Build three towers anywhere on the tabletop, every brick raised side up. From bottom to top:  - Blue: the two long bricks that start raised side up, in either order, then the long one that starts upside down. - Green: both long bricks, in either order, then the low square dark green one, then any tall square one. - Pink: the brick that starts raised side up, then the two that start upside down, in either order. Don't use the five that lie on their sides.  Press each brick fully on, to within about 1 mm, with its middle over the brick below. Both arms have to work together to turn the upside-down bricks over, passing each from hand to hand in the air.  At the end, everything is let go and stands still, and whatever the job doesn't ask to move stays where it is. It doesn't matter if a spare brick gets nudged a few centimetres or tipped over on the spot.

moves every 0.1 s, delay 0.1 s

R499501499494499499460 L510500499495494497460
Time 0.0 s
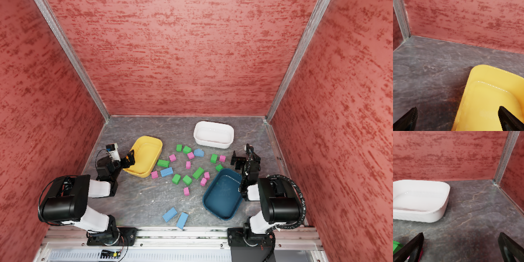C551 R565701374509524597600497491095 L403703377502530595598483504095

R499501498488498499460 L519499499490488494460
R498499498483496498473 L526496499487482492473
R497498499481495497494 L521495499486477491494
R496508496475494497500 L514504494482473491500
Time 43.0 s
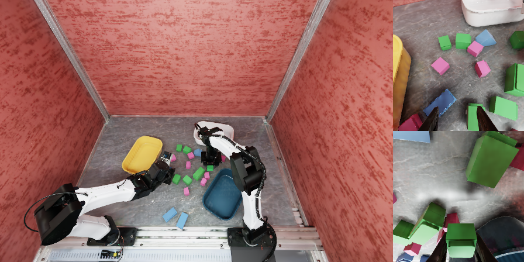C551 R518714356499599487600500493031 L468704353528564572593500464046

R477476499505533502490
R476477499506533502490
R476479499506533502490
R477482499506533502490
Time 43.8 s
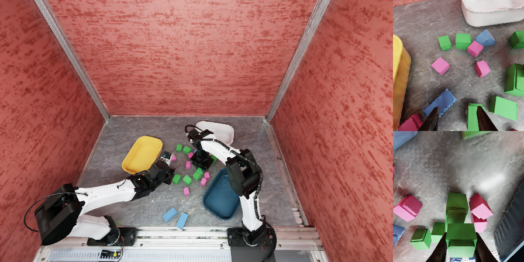C551 R506713352495599489583498445031 L468704353528564572593500464046

R495495504506510502490
R496497503505508502490
R496497503505507502490
R495497504505506502490
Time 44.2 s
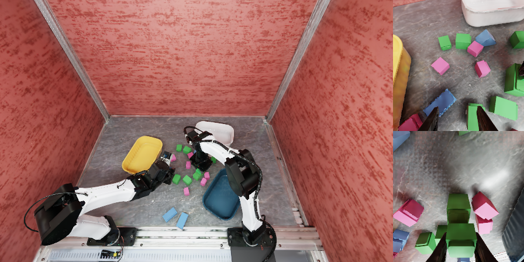C551 R505715352494599490580498440031 L468704353528564572593500464046

R496495504505504502490
R497494504505503502490
R498493503505503501490
R499492503504503501490
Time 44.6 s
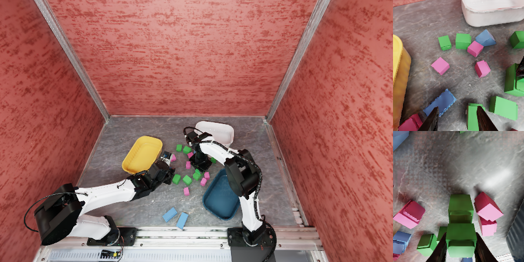C551 R504715352494599491579499438031 L468704353528564572593500464046

R499491503504503501490
R499491503505503501490
R499491503504502501490
R499492503504501501490
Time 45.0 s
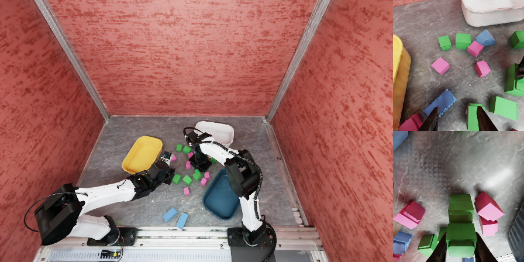C551 R504715352493599492578500437031 L468704353528564572593500464046

R499495503
R500498502
hold
hold
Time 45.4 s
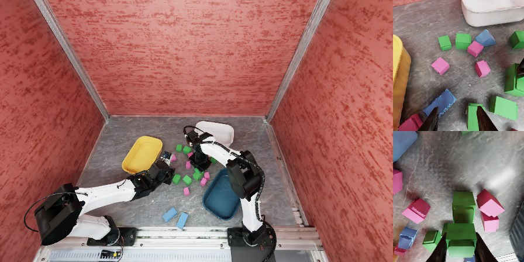C551 R504713353491599494577503436031 L468704353528564572593500464046

hold
R501501499
R500501498
R500501498
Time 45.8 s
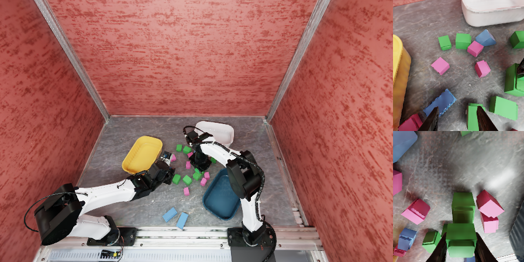C551 R504714353492600495577503436031 L468704353528564572593500464046

R500501499499500500490
R500502500
R500504500498500499490
R501505500
R501507499497500499490
R501509499497500498490
R501510499497500498490
R502513498496500498490
R502515498495500497490
R502515498495500497490
R502514498495500497490
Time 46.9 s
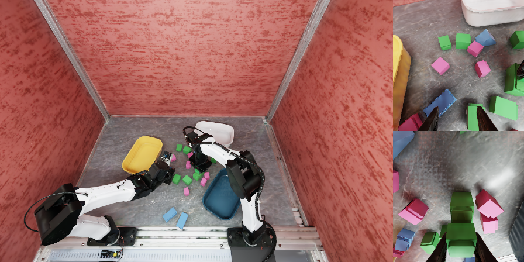C551 R504714352493600494577502437031 L468704353528564572593500464046

R501511498496500498490
R501509499497500498490
R501509499497500498490
R501509499497500498490
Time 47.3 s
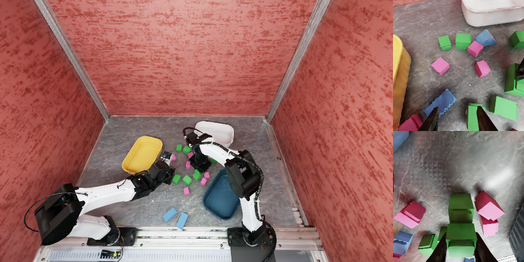C551 R504716352493600493577501437031 L468704353528564572593500464046

R501507499497500499490
R501505499
R501505499
R500505499
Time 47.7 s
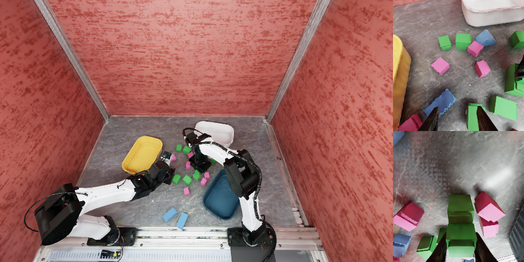C551 R504716352494599491577499437031 L468704353528564572593500464046

R500504499
R500504499
R500504498
R500504498
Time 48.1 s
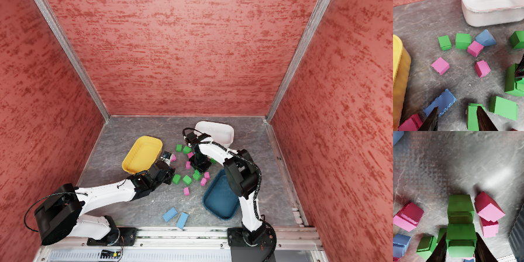C551 R504716352495599491577499437031 L468704353528564572593500464046

R505511492496500498490
R511518486493500496490
R512521485492494496490
R512522483491488495490
R511519484492494496490
R511519484493503495490
R512520484493510494490
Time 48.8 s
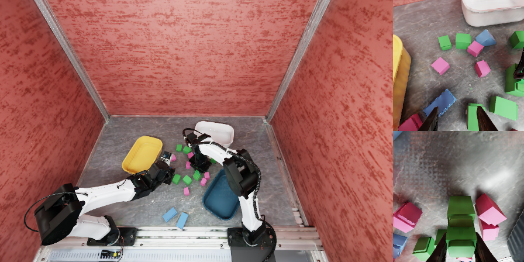C551 R504717352495599491580499440031 L468704353528564572593500464046

R512520483493516494490
R512520483492508494490
R512520484492499494490
R512523485492496494490
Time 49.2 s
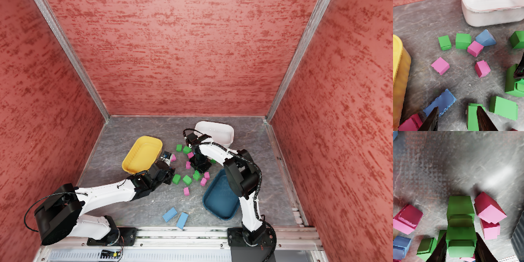C551 R504717352494599491576499435031 L468704353528564572593500464046

R512525487493497494490
R512526488494497494490
R513527488495497493490
R513527487496497493490
R514527487496497492490
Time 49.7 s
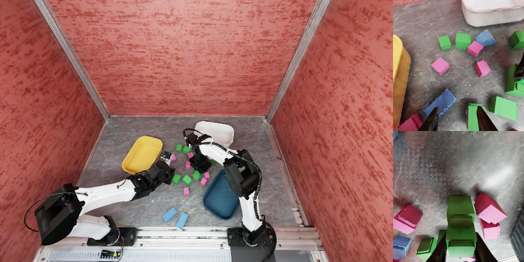C551 R504717352494599491576499435031 L468704353528564572593500464046

R508513495498498497490
R501499502500498501490
hold
hold
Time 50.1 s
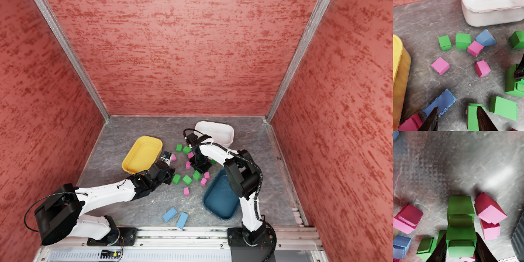C551 R504717352493599492576500435031 L468704353528564572593500464046

hold
hold
R500497500500499500524
R500494500500500500524
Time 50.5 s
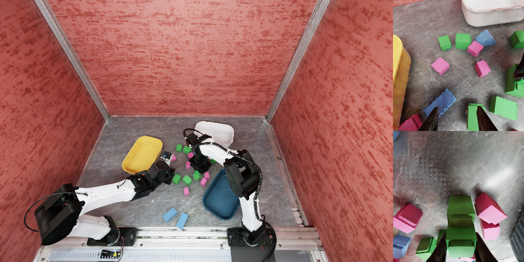C551 R504717352493599492577500436032 L468704353528564572593500464046

R500494501500501500523
R500492501
R499490502
R499491502
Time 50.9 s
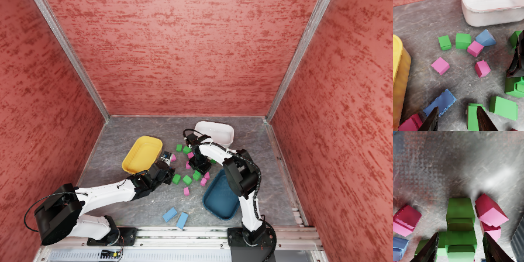C551 R504718352494599491577499437055 L468704353528564572593500464046

R499491502
R499476502 L502502498
R499461502502500502500 L505504496501501500500
R500465501 L504504496
R501461499502496508500 L506505495501502500500
R502457498502492513500 L507507494
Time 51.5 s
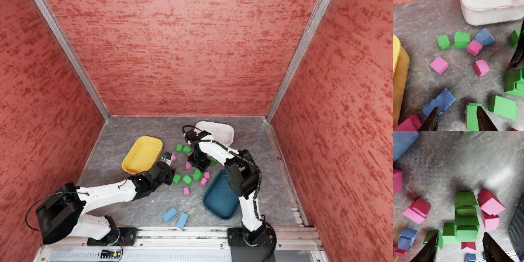C551 R503712353493599492578500437055 L468705353528564571593500463046

R499449500503489518507 L510510491501503499500
R495443502505487521507 L511513489501503499500
R491443500505485523500 L510514489501503499500
R491445498504484523500 L509513491501503499500
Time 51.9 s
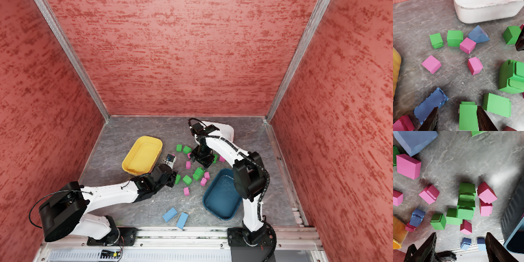C551 R504701354480598492581512443061 L472707350531564570592500460046

R491446498504484523500 L507512492501503498500
R491447497504484523500 L506511494502502498500
R491458495503487518500 L504509494
R492460494503488517500 L503508496
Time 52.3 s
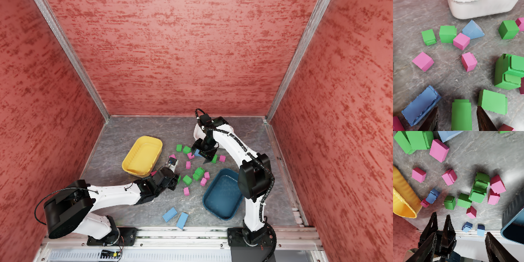C551 R503688356463592490584529454061 L474710349533563570590500457046

R492463493503489516500 L501506497
R493464495503491516500 L500507497501501499500
R494469496503492514500 L499508496
R494473496502493512500 L499508496
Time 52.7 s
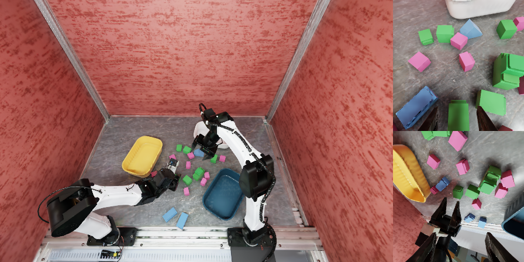C551 R502680356453587488584540462061 L475711348535562570590499457046

R494476496502493511500 L500507497
R494479497502494510500 L500507497
R495483497501495509500 L499507496
R495485498500495508500 L499507496
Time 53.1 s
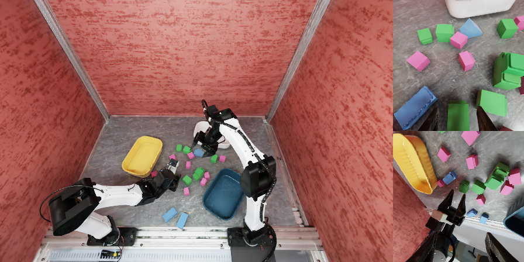C551 R501674356447584487582547468061 L475712349535562570590499457046

R495485499500496508500 L498507496
R495487499501496507500 L499507496
R496490498500497506500 L498506496
R496492498500498505500 L498506496
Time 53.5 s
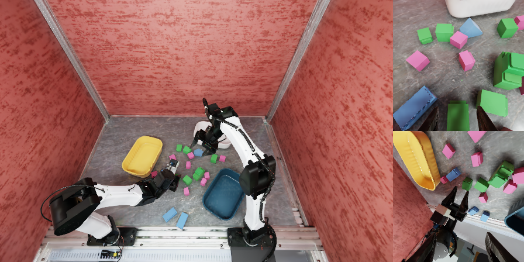C551 R501672356444582485581550470061 L475713349535562570590499457046

R496493499500499505500 L498505496
R496494499501499504500 L498505496
R496494499501499504500 L499504496
R497495500501499504500 L501502497
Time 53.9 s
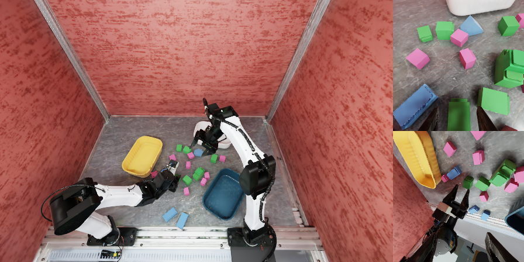C551 R500671355443581484581551470061 L475714348535562570590499457046

R498496500501500503500 L501501498
R498497500
R499498501
R499498500
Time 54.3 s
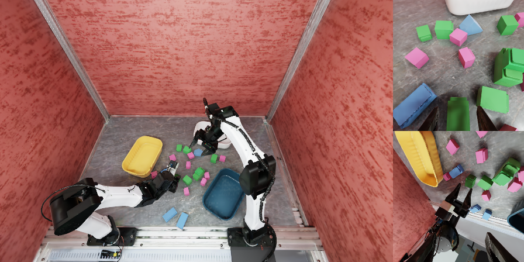C551 R500671355441579484580553470061 L475714348535562570590499456046

hold
hold
hold
R501498499
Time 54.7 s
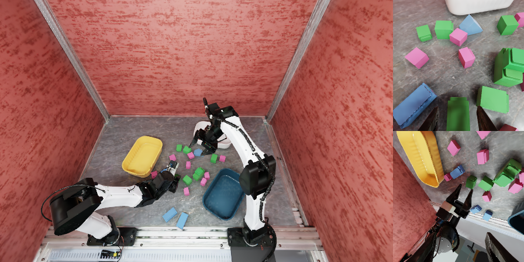C551 R499671356441579484579553471061 L475714348535562570590499456046

R501498499
R500498499
hold
hold
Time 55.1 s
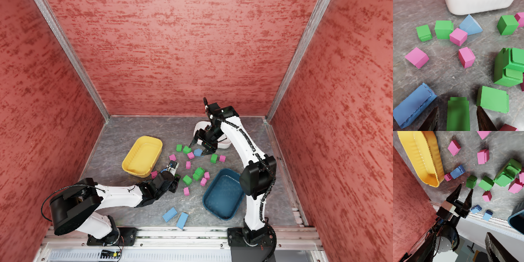C551 R500670356441579485579554471061 L475714347535562570590499456046

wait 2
L500509500
L501517499
L501520499
L502515500
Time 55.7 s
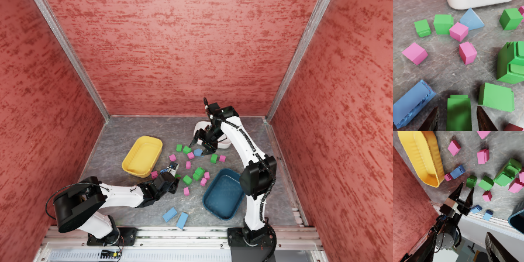C551 R500670356441579485579554471061 L474720346534564569590500456046

L504507503503500497500
L505503504503500496500
L504503504503500497500
L504501503502500497500
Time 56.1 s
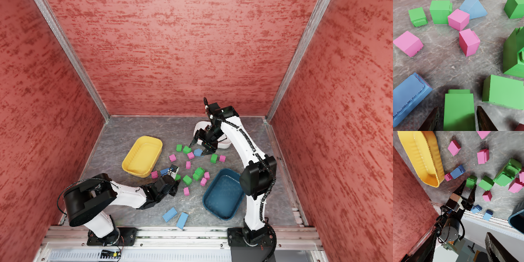C551 R500670356441579485579554471061 L474723346534564569590500456046

L503502503
L502503502
L502505502
L502502502
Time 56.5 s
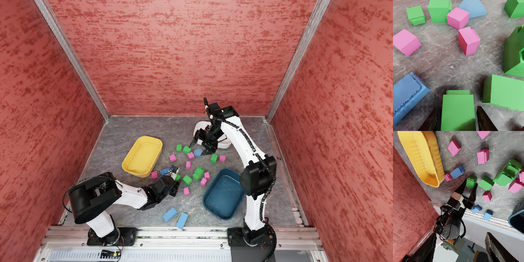C551 R500670356441579485579554471061 L474725347535563569590499455046

L502499502
L502497502
L501497502
L501498502
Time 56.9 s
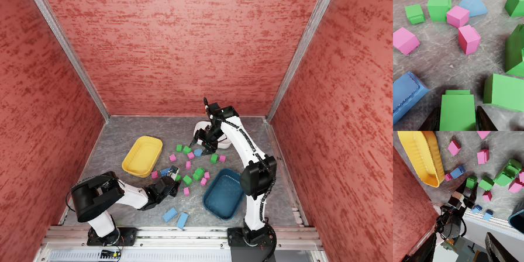C551 R500670356441579485579554471061 L474726347535563570590499455046

L501498501
L501499501
hold
hold
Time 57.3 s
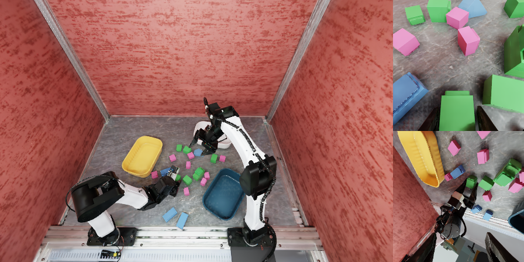C551 R500670356441579485579554471061 L475726347536562570589499455046

hold
hold
L500500500500500500460
L500500500500500500460
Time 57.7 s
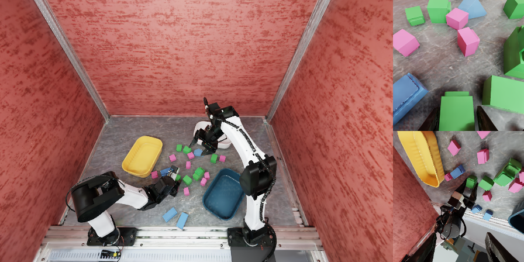C551 R500670355441579485579553471061 L475725347536562570589499455038

L500500500500500500470
L500500500500500500470
L500500500500500500470
R496500496504495505500 L500487500
R492500493507490510500 L500475500
R488499489510486515500 L498462499504504501490
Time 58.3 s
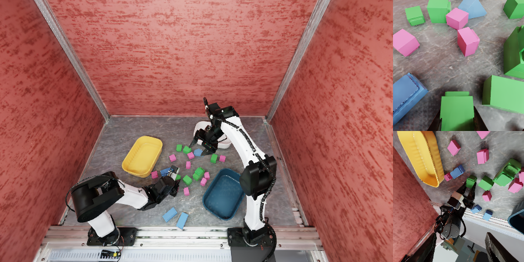C551 R500671355441579484579554472061 L474725347535562570589499455031

R483495488513484519500 L499453499508508500490
R481493489514482522500 L496456495510512501490
R479492489515481523500 L493463491511515503490
R478492490516481524500 L488469487511516505490
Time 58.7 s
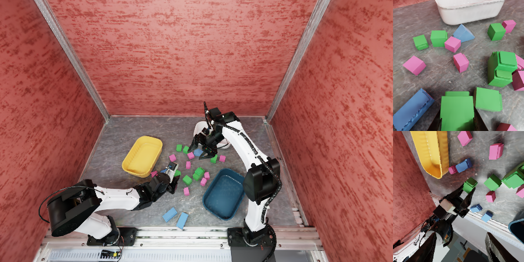C551 R497672351432571482573567488061 L475709346544553572585500447031

R478492488516481524500 L489469486512517505490
R478491488516481524500 L490467485513517504490
R479489488516481524500 L491467484513517504490
R480490488516481524500 L491468484513518504490
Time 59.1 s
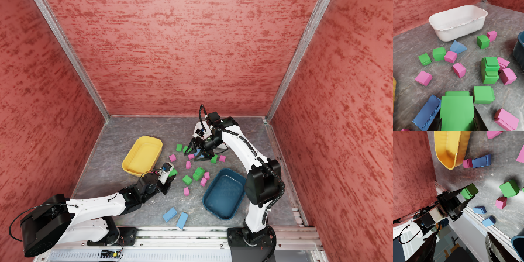C551 R492672347424561478561579508061 L471698343555544571576509436031

R480491486515481524500 L491469483513518504490
R481491485515481525500 L491471483513518505490
R481491485515481525500 L492472481512519505490
R481492486515481525500 L494472481512519505490
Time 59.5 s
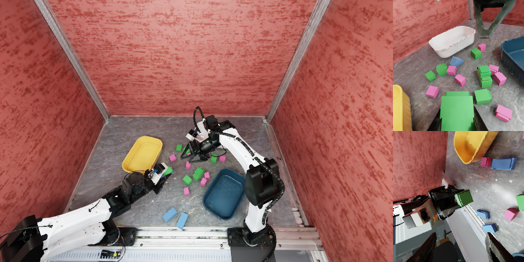C551 R488672344419552472546585524061 L468687340563534569568519429031

R481494486514481525500 L496472481512519505490
R479499487511484522500 L505475486509517504490
R478506487507486518500 L512475491508514502490
R478509489504491513500 L512480495505510501490
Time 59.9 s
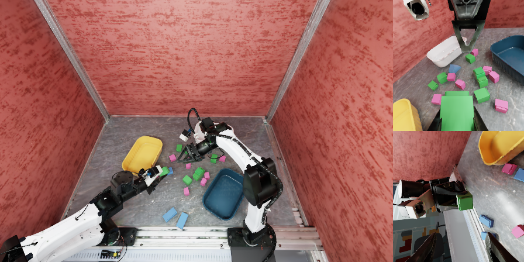C551 R483670340416541464525587542061 L466680337572530563556528422031

R479509491502494510500 L508484497504506499490
R479509492500497507500 L504488497503504499490
R479506493499499506500 L503488498502503499490
R483502495499500506500 L502487498503502498490
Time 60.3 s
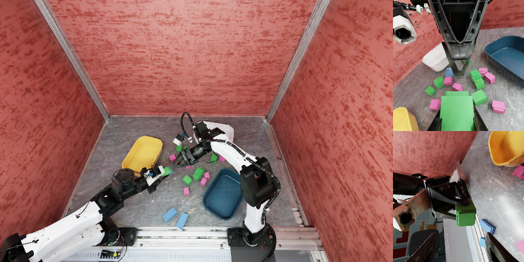C551 R477674337417538460518587546061 L468679336575531559551530419031

R485499496500500506500 L502487499502501498490
R488495497501500506500 L501487499502501498490
R489495496501499505500 L501489500
R490496494501499505500 L500495499
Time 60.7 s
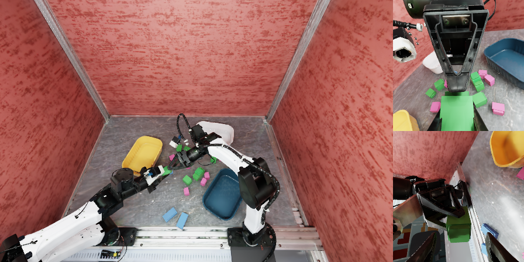C551 R473676336416537461517588545061 L469677336576529558550531419031

R492497495501499504500
R493498495500499504500 L499502500
R492498495501500504500 L499502501
R493499495501500503500
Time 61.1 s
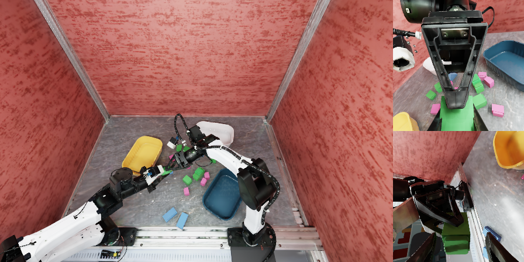C551 R470676335416536460516588545061 L469676336576528558550531419031

R495498496501499503500
R497496499502499503500
R499496500502500503500
R499496500502500503500
